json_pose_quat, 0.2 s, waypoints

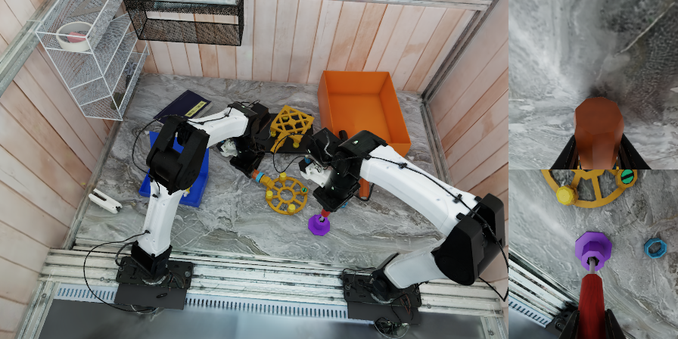R 177 -147 146, -1 1 -100, 70 -71 -1, 22. L 336 69 25, -9 -15 -99, 87 -50 -1, 30. Camera -186 33 894, 52 3 -85, 7 -100 1
{"right": {"position": [0.177, -0.147, 0.146], "rotation": [0.005, -0.925, -0.379, 0.005], "gripper": 0.022}, "left": {"position": [0.336, 0.069, 0.025], "rotation": [0.041, 0.863, 0.498, -0.076], "gripper": 0.030}}

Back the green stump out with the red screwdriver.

{"right": {"position": [0.177, -0.147, 0.141], "rotation": [0.004, -0.925, -0.379, 0.005], "gripper": 0.016}, "left": {"gripper": 0.000}}
